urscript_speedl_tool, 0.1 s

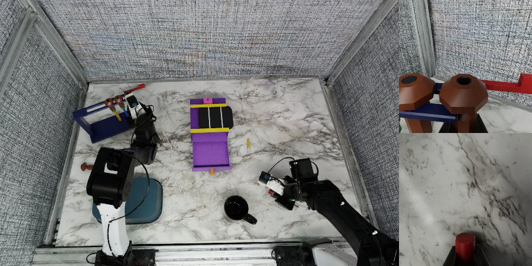R 278 900 186, -29 94 16, 49 0 87, 15. L -270 784 520, -50 1 87, 87 0 50, 19. Camera 914, 0 90 44, 100 0 0

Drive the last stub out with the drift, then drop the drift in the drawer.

speedl(in_tool([0.000, 0.000, 0.000, 0.00, 0.00, 0.00]), a=5) # right
rq_move(255) # right
speedl(in_tool([0.000, 0.000, 0.000, 0.00, 0.00, 0.00]), a=5) # left
rq_move(255) # left
